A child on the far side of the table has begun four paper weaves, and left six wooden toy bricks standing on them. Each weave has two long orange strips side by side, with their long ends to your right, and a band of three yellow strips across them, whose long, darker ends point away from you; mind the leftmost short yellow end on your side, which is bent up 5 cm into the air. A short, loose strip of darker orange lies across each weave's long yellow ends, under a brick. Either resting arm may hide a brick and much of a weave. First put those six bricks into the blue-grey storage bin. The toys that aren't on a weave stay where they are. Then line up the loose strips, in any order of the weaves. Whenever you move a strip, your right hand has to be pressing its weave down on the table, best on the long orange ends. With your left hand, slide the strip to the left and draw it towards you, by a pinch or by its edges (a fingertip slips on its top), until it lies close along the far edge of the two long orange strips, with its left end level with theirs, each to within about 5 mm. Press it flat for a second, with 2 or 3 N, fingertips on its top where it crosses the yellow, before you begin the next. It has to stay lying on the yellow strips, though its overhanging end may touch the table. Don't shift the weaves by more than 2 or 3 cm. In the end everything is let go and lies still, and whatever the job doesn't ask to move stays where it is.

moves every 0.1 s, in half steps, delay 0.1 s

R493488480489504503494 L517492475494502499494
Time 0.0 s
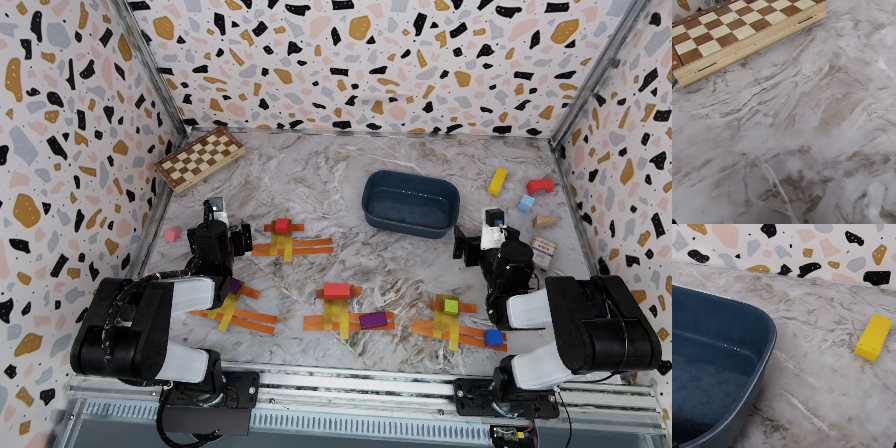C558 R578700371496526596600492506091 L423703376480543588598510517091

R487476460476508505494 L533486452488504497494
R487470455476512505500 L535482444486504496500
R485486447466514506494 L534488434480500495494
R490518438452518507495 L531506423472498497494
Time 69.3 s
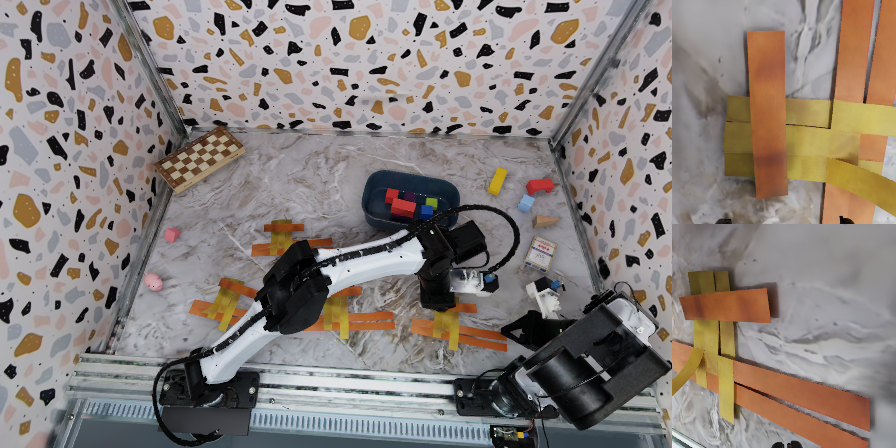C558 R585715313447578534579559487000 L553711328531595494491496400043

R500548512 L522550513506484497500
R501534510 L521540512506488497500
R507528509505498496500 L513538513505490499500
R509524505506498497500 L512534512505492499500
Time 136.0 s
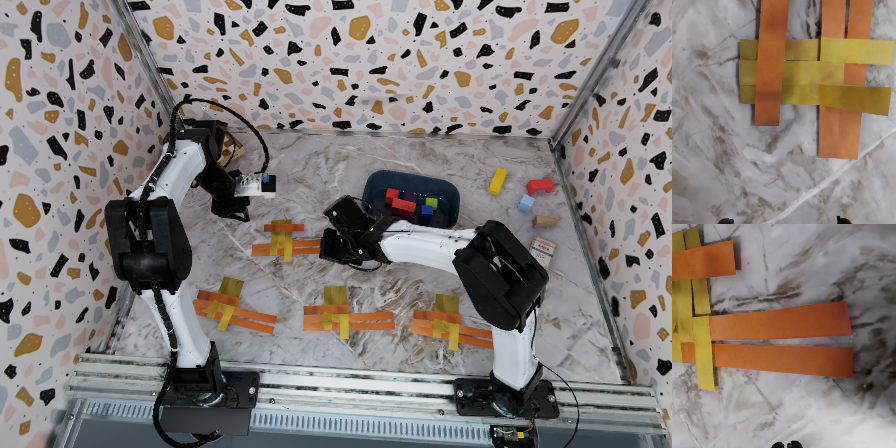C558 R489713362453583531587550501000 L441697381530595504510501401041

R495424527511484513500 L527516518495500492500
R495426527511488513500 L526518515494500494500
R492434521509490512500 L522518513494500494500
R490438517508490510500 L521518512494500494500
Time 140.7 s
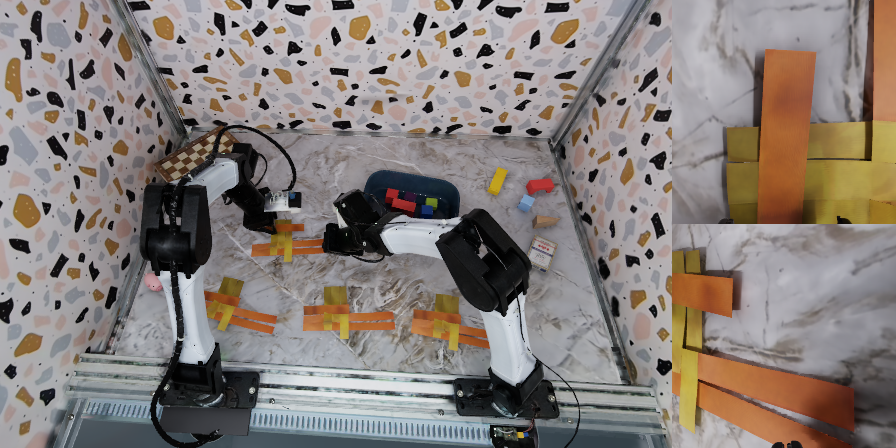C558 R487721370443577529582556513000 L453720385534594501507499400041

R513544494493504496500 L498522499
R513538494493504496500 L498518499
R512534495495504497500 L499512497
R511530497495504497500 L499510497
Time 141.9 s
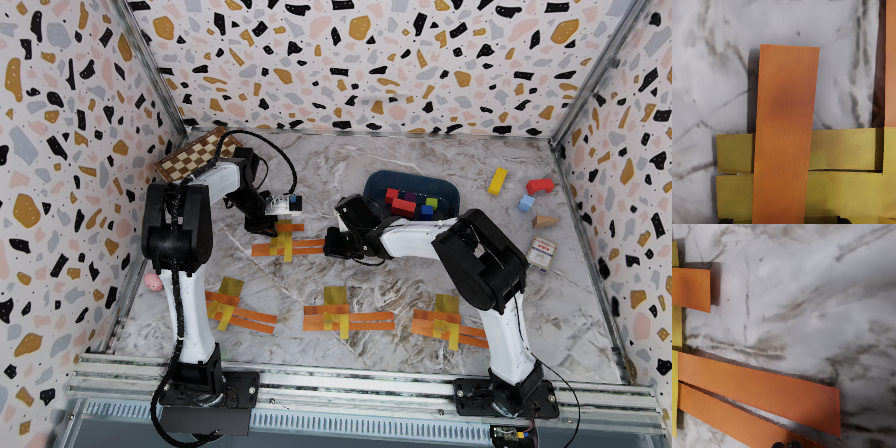C558 R487723370443577529582556512000 L453723385534594501507499400041

R508522495496500495500
R507522492496500495500
R507522492496500495500
R507522492496500495500
R509522493496500495500
R509522493496500495500
R509522493496500495500 L500498500500500500494
R507522492496500495500 L499494502500500500494
R507522492496500495500 L500494500498500499473
R507522492496500495500 L499494497497500501476
R509522493496500495500 L500494496497502501487
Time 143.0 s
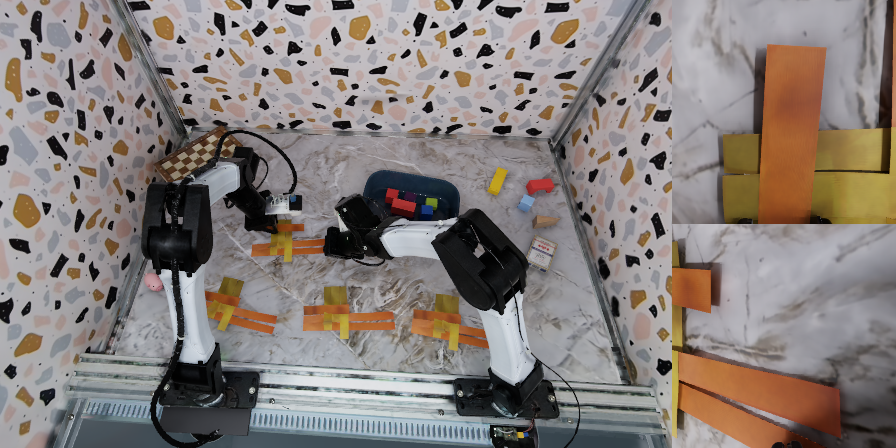C558 R487723370443577529582556512000 L453723386534594502507500400016

R509522493496500495500 L500494496
R509522493496500495500 L500494496
R507522492496500495500 L499494497
R507522492496500495500 L499490497497500501506
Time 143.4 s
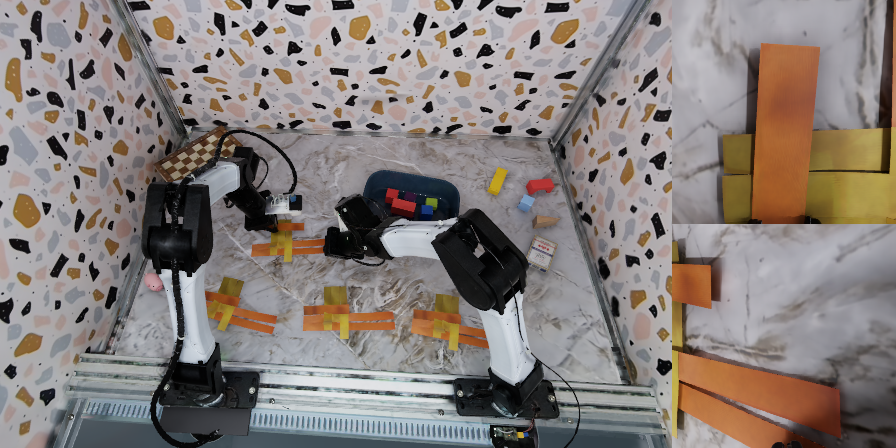C558 R487723370443577529582556512000 L453723385534594502507499400016

R507522492496500495500 L499488497
R509522493496500495500 L500488500
R507522492496500495500 L502488504
R507522492496500495500 L503488506
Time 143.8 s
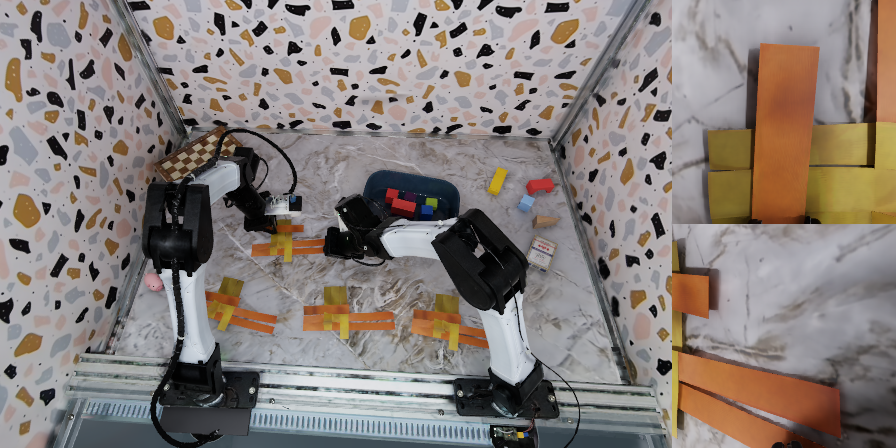C558 R487723370443577529582556512000 L453723384533594499507496400016

R507522492496500495500 L502488508
R509522493496500495500 L504488509
R509522493496500495500 L504488509
R509522493496500495500 L504490509
R507522492496500495500 L503490506
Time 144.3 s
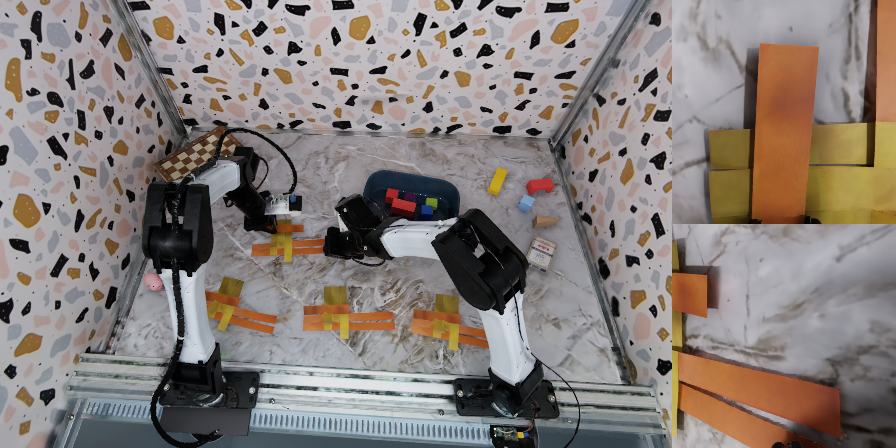C558 R487723370443577529582556512000 L453723384533594499507497400016

R507522492496500495500 L501492505
R507522492496500495500 L501492505
R509522493496500495500 L501492505
R509522493496500495500 L501492505
R509522493496500495500 L501494505
R507522492496500495500 L502494504
R507522492496500495500 L502494504
R507522492494500494500 L501494503
R509522493496500495500 L501494503
R509522493496500495500 L501494503
R507522492496500495500 L502496501
R507522492496500495500
R507522492496500495500
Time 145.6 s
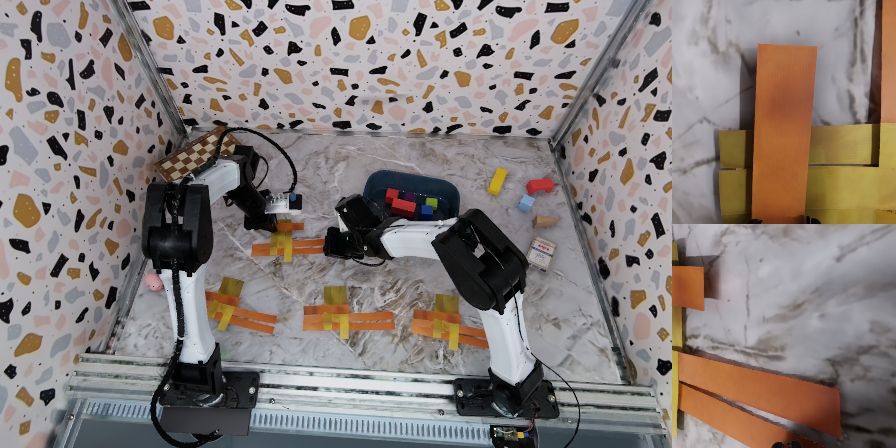C558 R487723370443577529582556512000 L453722385533594501507498400016

R509522493496500495500
R509522493496500495500
R507522492496500495500
R507522492494500494500 L489500496
R507522492494500494500 L475498495500498500500
R509522493496500495500 L469496486499496502500
R509522493496500495500 L462498478
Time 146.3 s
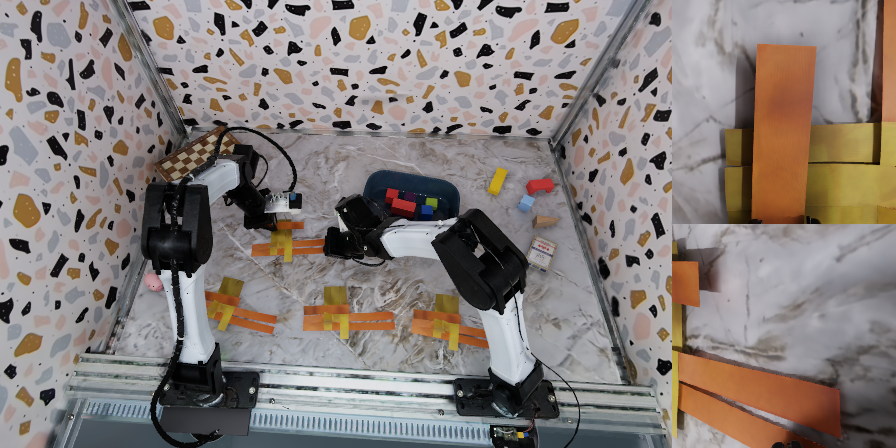C558 R487723370443577529582556512000 L452721385533594502508499400016

R507522492494500494500 L465504468498496503500
R507522492496500495500 L474510466
R507522492496500495500 L483512467498498503500
R507522492496500495500 L486512480
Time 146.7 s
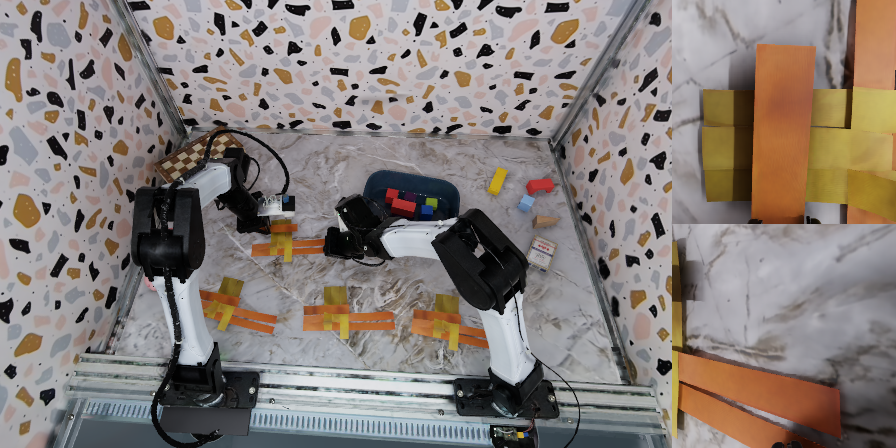C558 R487723370443577529582556512000 L449720381533594502510499401016

R507522492494500494500 L484512484
R509522493496500495500 L484512484
R509522493497500494500 L484512476497498505500
R507522492497500494500 L485510475497496505500
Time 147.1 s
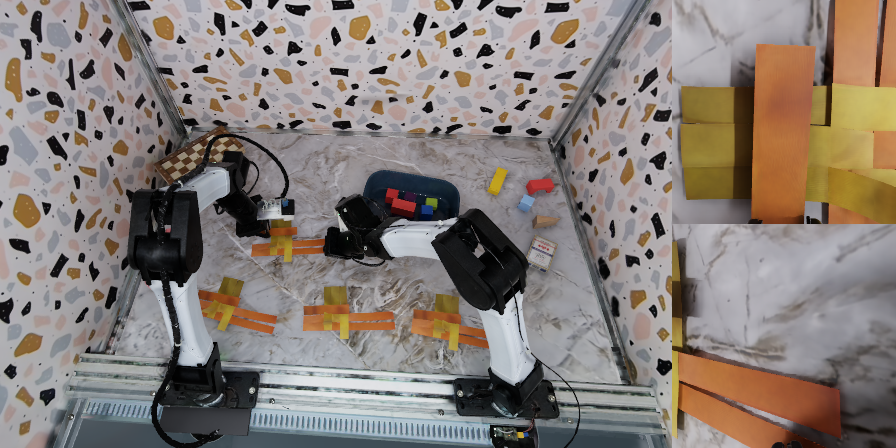C558 R487723370443577529582556512000 L449720379533594503510499401016

R507522492494500494500 L486510480497496505500
R509522493494500494500 L485512486497496505500
R509522493494500494500 L486512492497498505500
R507522492494500494500 L484514491497498505500
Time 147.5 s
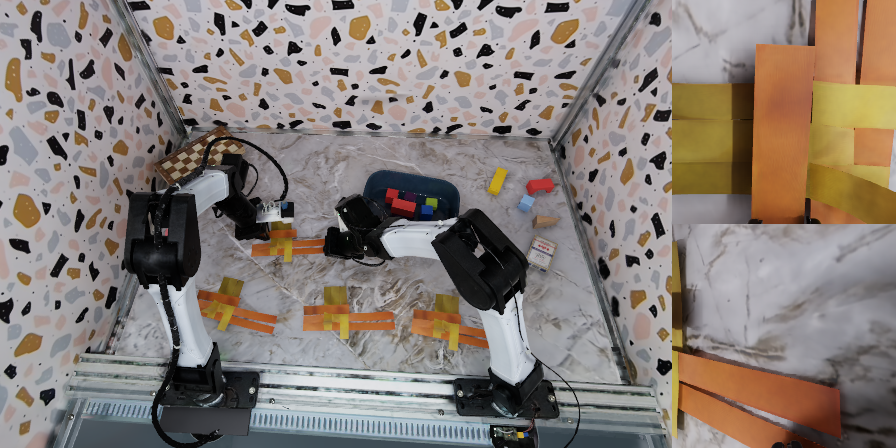C558 R487723370443577529582556512000 L449720378533594503511500401016

R507522492496500495500 L484514491497498505500
R509522493494500494500 L484514491497498505500
R509522493494500494500 L486510492497498505500
R509522493496500495500 L490506497
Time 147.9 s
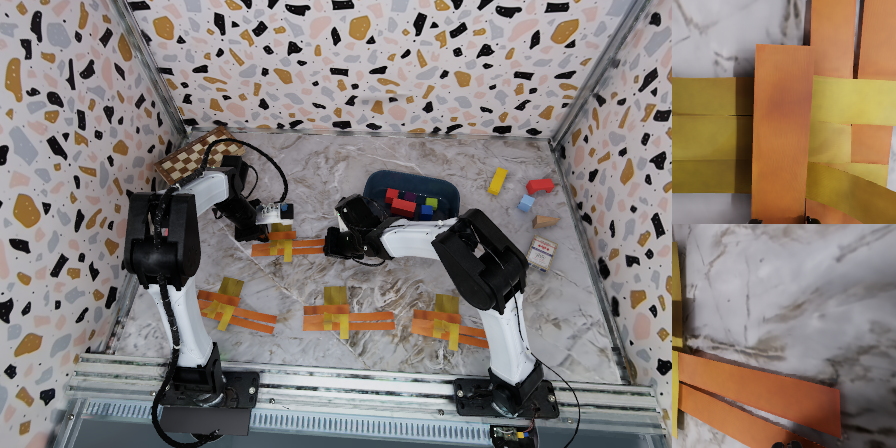C558 R487723370443577529582556512000 L448721377532595503512499401016

R507522492497500494500 L494504499
R507522492495500492500
R507522492494500494500
R509522493494500494500
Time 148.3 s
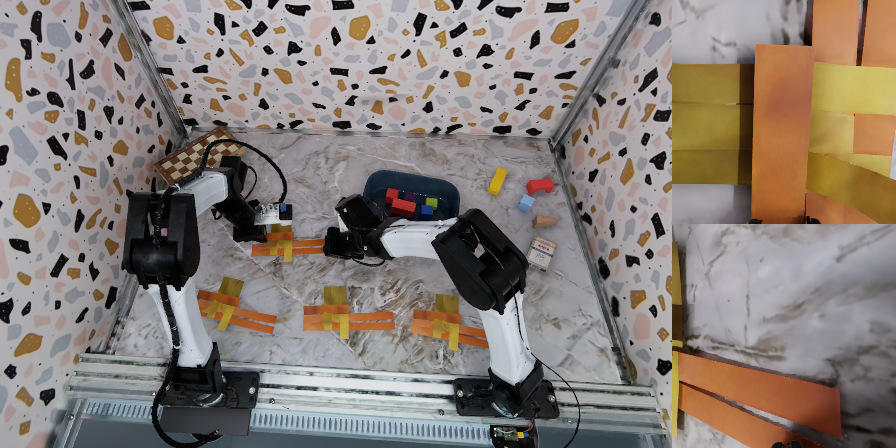C558 R487723370443577529582556512000 L447721377531595503512499401016

R509522493494500494500
R507522492494500494500
R507522492494500494500
R509522493494500494500 L499504497
R509522493496500495500 L499506497
R507522492494500494500 L498506496
R507522492495500492500
R507522492497500494500
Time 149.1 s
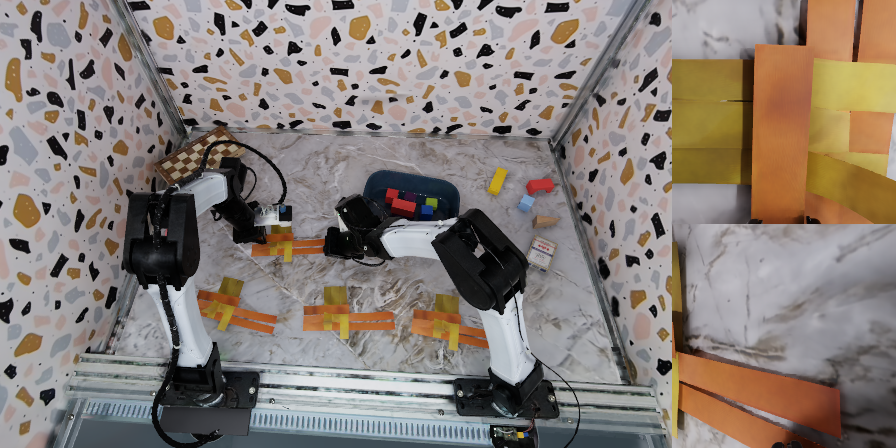C558 R487723370443577529582556512000 L447722376531595502512498401016

R509522493496500495500
R509522493494500494500
R509522493494500494500
R507522492494500494500
R507522492494500494500
R507522492494500494500
R509522493496500495500
R509522493497500494500
R509522493495500492500
R507522492494500494500
R509522493494500494500
R509522493494500494500 L500500500500500500515
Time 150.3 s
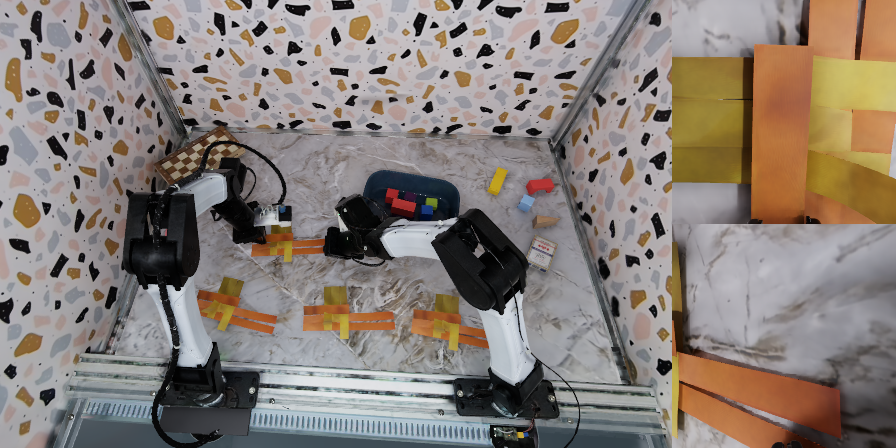C558 R487723370443577529582556512000 L447722376531595502512498401016

R507522492494500494500 L502500501500500500515
R507522492494500494500 L502500501500500500509
R507522492496500495500
R509522493495500492500
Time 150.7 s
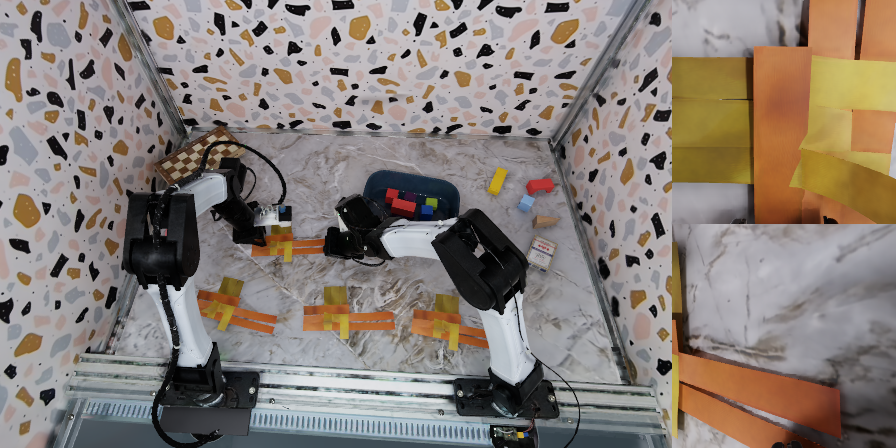C558 R487723370443577529582556512000 L447722376531595502512498401030

R507522492495500492500
R509522493494500494500 L500480500
R509522493494500494500 L500462500
R509522493494500494500 L520460505500500500485
R507522492494500494500 L537460512500500500485
R507522492494500494500 L552466514500500500476
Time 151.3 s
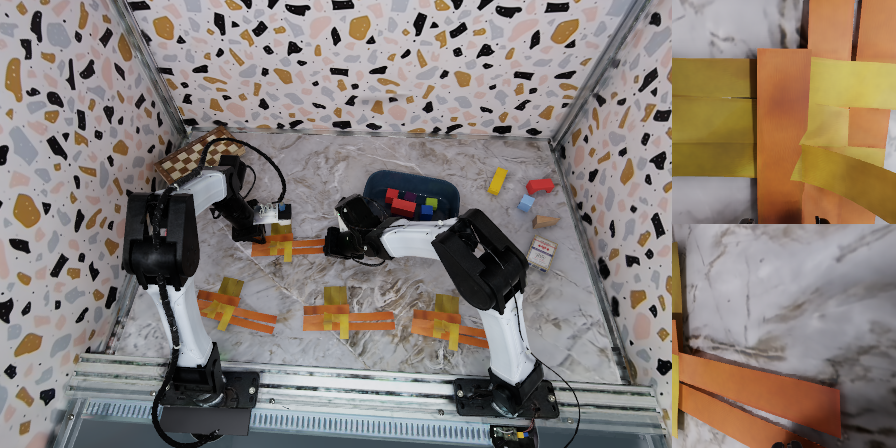C558 R487723370443577529582556512000 L448719377531595503512499401016

R507522492495500492500 L562472513500498500484
R507522492497500494500 L542498504
R509522493496500495500 L521520501495494501500
R509522493494500494500 L503532495495494501500
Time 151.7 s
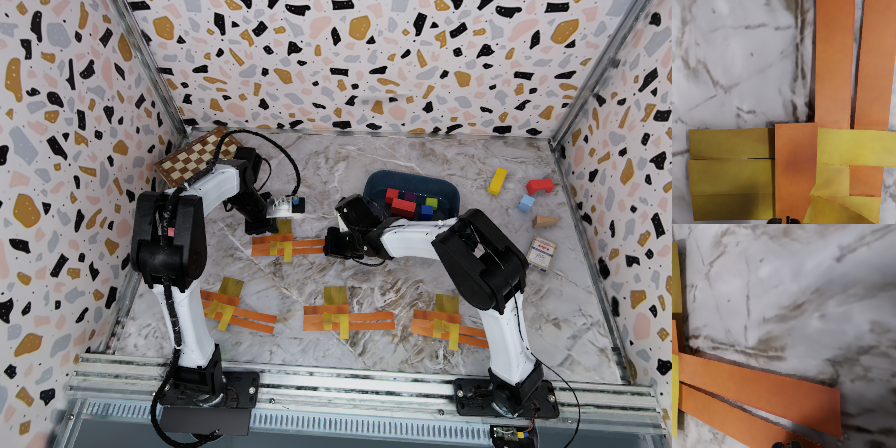C558 R487723370443577529582556512000 L456716379531595503510500400000

R509522493494500494500 L495540492495496501500
R507522492494500494500 L494542487495496501500
R509522493494500494500 L493534491
R509522493494500494500 L494528494
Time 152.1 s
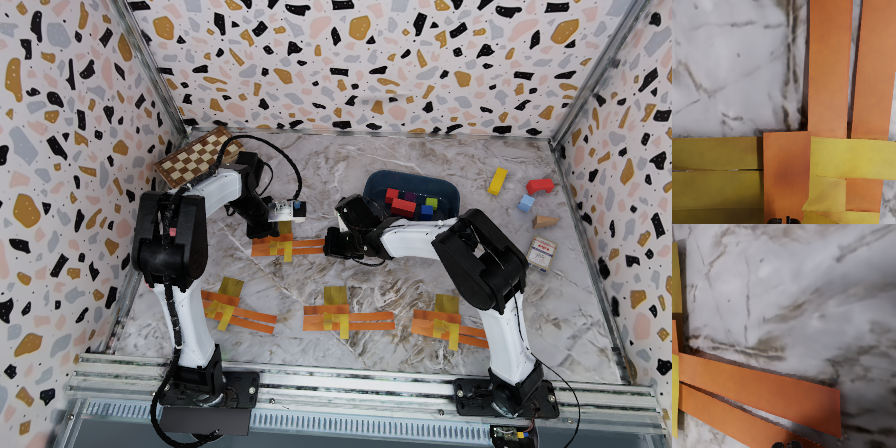C558 R487723370443577529582556512000 L456720377531595503511499401000

R507522492495500492500 L494526494
R507522492497500494500 L495524492
R507522492494500494500 L494524490
R509522493494500494500 L495522492
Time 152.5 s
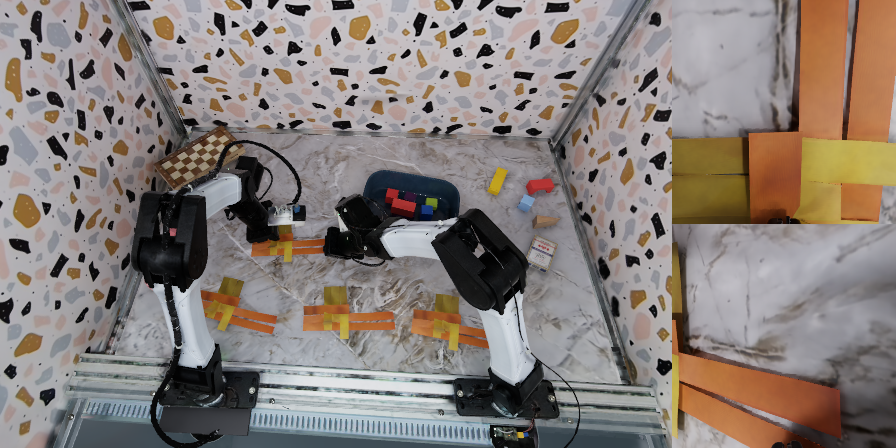C558 R487723370443577529582556512000 L455722376531595503511499401000

R509522493494500494500 L495518492
R509522493494500494500 L495514497
R507522492494500494500 L497512498
R507522492495500492500 L496512495
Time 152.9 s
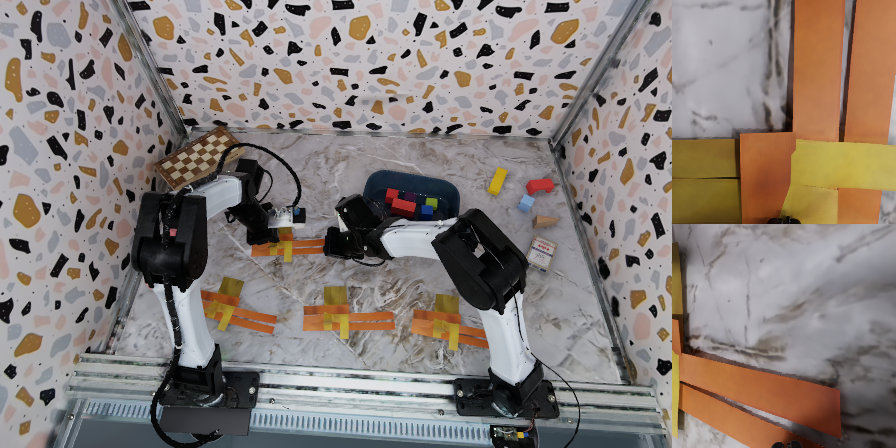C558 R487723370443577529582556512000 L455723376531595503511499401000

R507522492495500492500 L496512495
R509522493494500494500 L496512495
R510522494494500494500 L496510495
R509522493494500494500 L496510495
R507522492495500492500 L496510495
R507522492495500492500 L496510495
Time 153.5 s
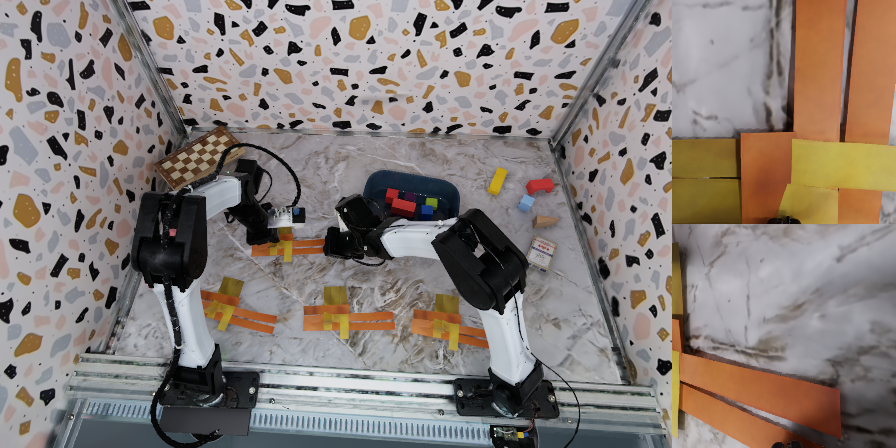C558 R487723370443577529582557512000 L455723376532595503512499401000

R509522493495500492500 L496510495
R509522493494500494500 L496510495
R509522493494500494500 L496510495
R509522493494500494500 L496510495
R509522493495500492500 L497510494
R507522492495500492500 L497510494
R507522492495500492500 L502472508510500499500
R509522493494500494500 L507434523522500494500
R510522494494500494500 L503412523516500496500
R509522493494500494500 L498392522511500497500
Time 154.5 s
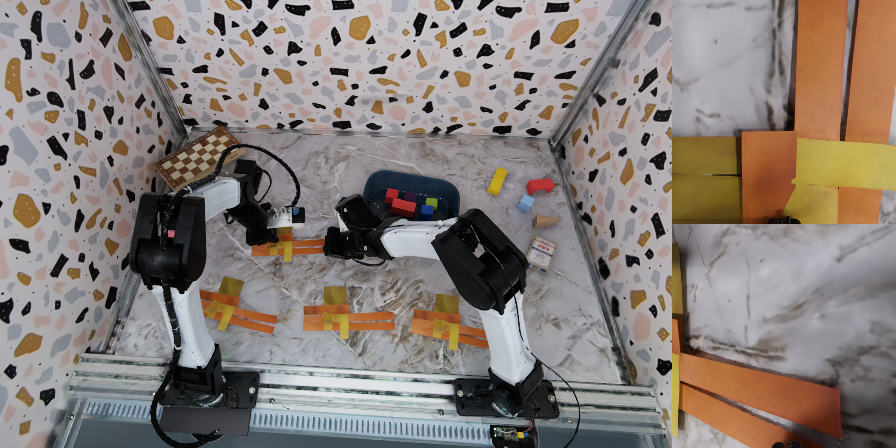C558 R487723370443576529582557512000 L455721376532594506512502401000

R507522492495500492500 L476394514503500499500
R507522492497500494500 L456404500497500501500
R509522493497500494500 L454426484494502503500
R510522494494500494500 L465440481495506501500
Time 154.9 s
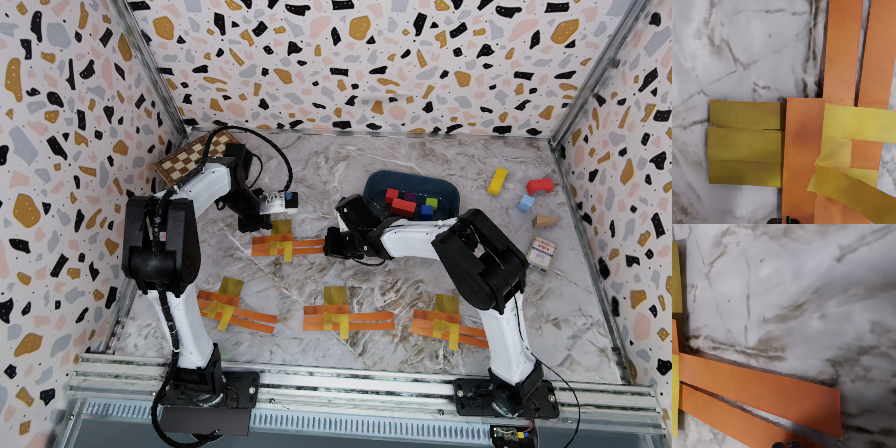C558 R487723370443576529582557512000 L449711379531595506516501401000

R510522494494500494500 L481446484499508502500
R509522493494500494500 L487448490503508499500
R507522492495500492500 L489450496504508500500
R507522492495500492500 L487448499505506499500
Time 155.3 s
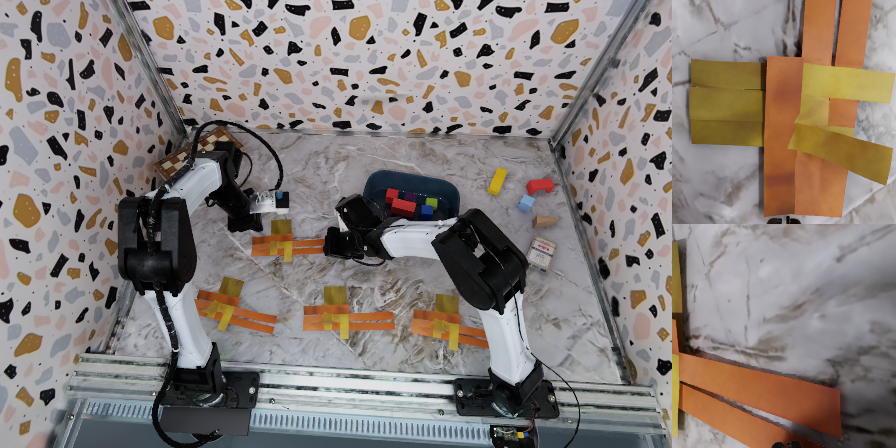C558 R487723370443576529582557512000 L446709376530595500515496401000

R509522493495500492500 L486446504507506500500
R509522493494500494500 L489450503507506500500
R509522493494500494500 L495454504508506498500
R509522493494500494500 L501456503508506498500
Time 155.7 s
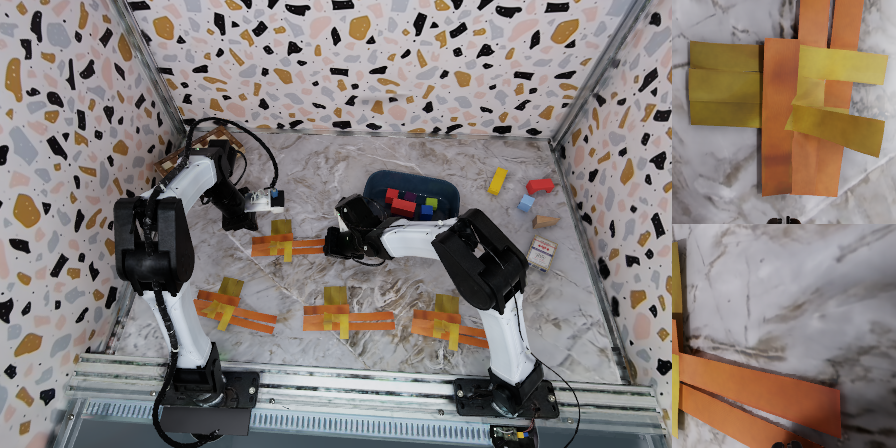C558 R487723370443576529582557512000 L444708375530595499515495401000

R507522492495500492500 L504458505508506498500
R507522492495500492500 L503458506508506498500
R509522493495500492500 L504458509511506497500
R509522493494500494500 L503462506508504498500
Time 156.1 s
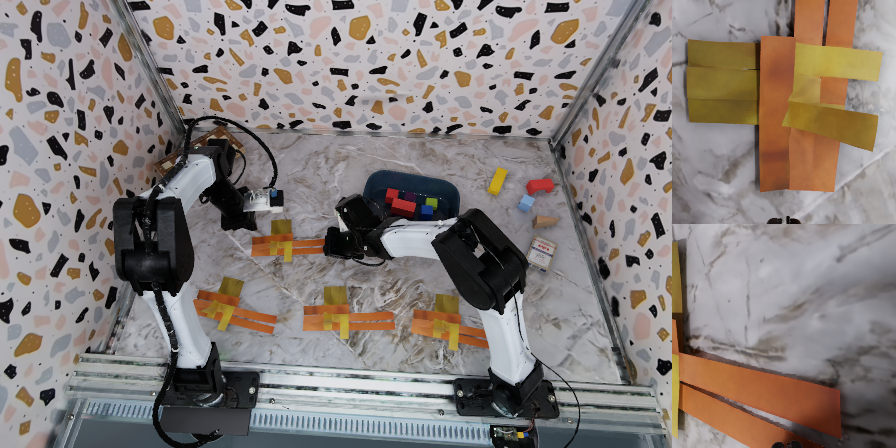C558 R487723370443576529582557512000 L443706376530595500513496401000

R509522493494500494500 L503474502505502499500
R509522493494500494500 L503488499
R509522493495500492500 L504500498
R509522493495500492500 L504504498
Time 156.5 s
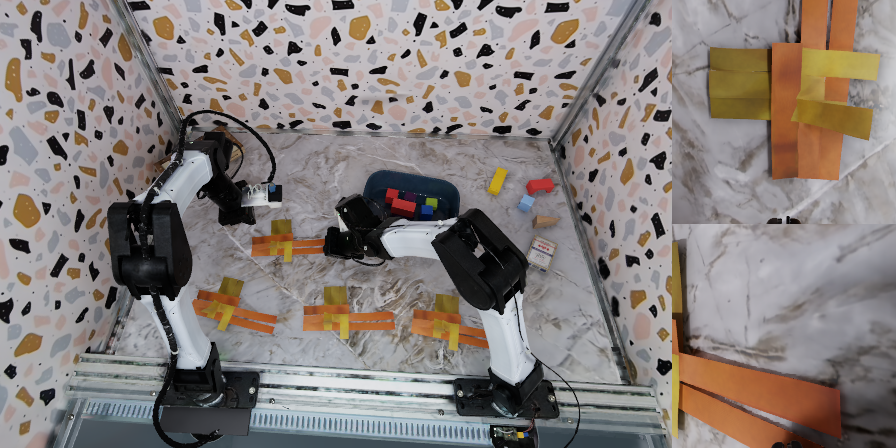C558 R487723370443576529582557512000 L443702376530595502512499401000

R507522492495500492500 L503504499
R509522493494500494500 L504504500
R509522493494500494500 L503504499
R509522493494500494500 L503504499
R507522492495500492500 L503504499
R507522492495500492500 L503504499
R509522493495500492500 L503504499
R510522494494500494500 L502504501
R501494503502500501500 L497492498503500499516
R489466510508500507500 L490482497505500499516
R478438517513498513500 L484470495508500498512
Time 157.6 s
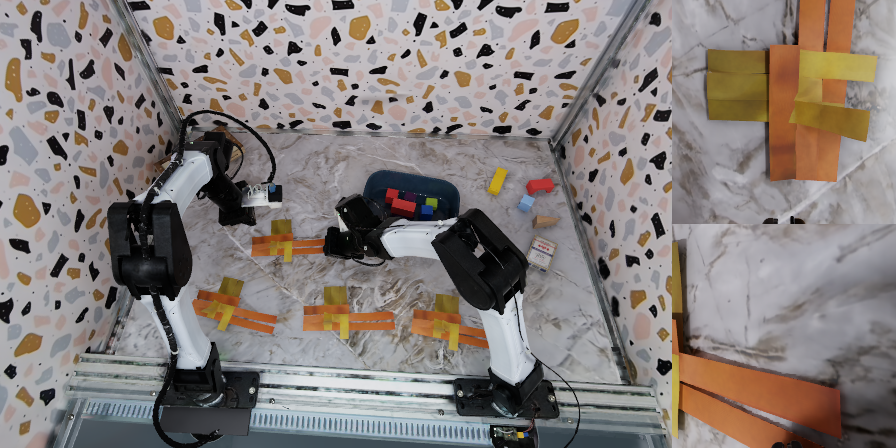C558 R487723370443576529581557512000 L444702376531595502512498401014

R479434520515498514500 L483468497510500499500
R474410529520500517500 L478458494513500498516
R468386535525500521500 L474454489513502498516
R474354533523500520521 L469446486514502496525
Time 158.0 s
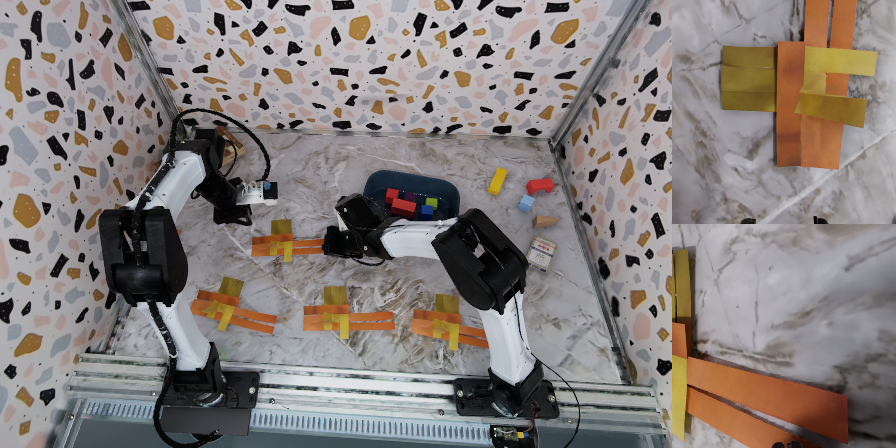C558 R486722370441575531581558513000 L441696376532594509513505401030

R475358531522500518521 L475460488508502498517
R480338526519500516515 L478460487508502498509
R504340521513498513522 L478456487510502499517
R527342518511498509522 L470444487513502498517
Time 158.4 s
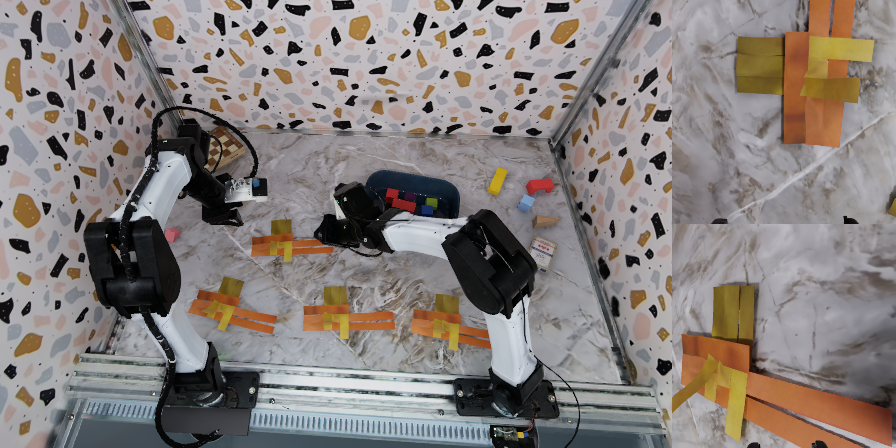C558 R484709374438570535578561516031 L437691374533594513513509401054

R532360512509498508532 L477452491513502498509
R535384511510498506522 L487468495508502498500
R526408506509496505512 L496482500
R518422501509494505500 L497490501
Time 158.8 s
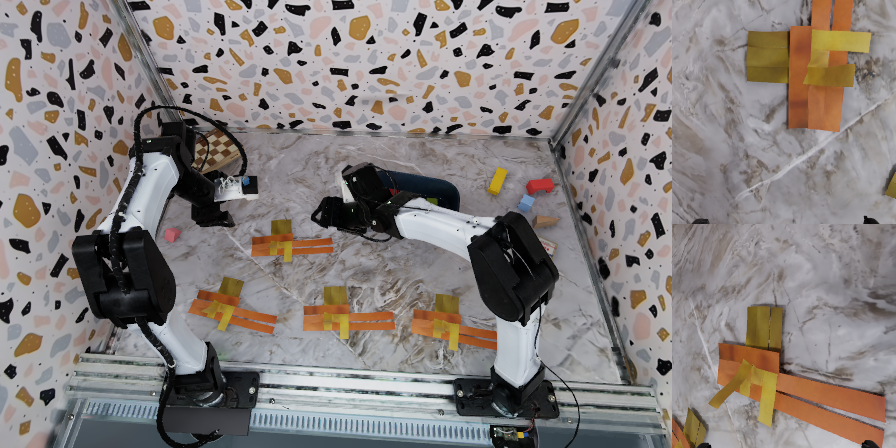C558 R489698375438570535578561515064 L435686373534592517513514402063

R514420504510494506500 L496490502
R512412507512496507500 L495490501
R510404511516496509500 L496490502
R508402510516496509500 L496492502
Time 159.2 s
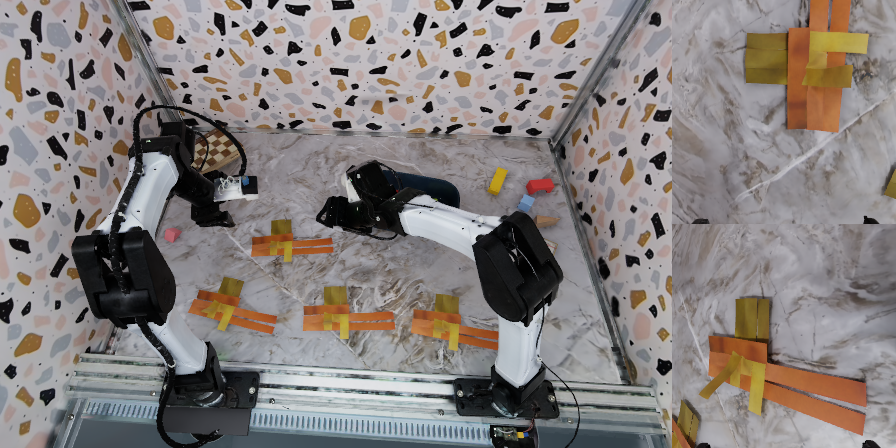C558 R491698375439572533579560514064 L435685373534592518513514402063

R508406510516496509500 L499494502
R505414508516496509500
R503418506516496509500
R500422507516496509500
